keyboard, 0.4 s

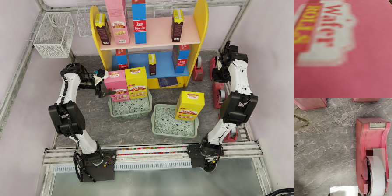R 397 816 543, 3 98 19, 99 0 -14, 22. L -199 753 477, 91 38 14, 15 2 -99, 83. Camera 992, -1 88 47, 100 2 0

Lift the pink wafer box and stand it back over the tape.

R> a41 r16 s18 i3 x5
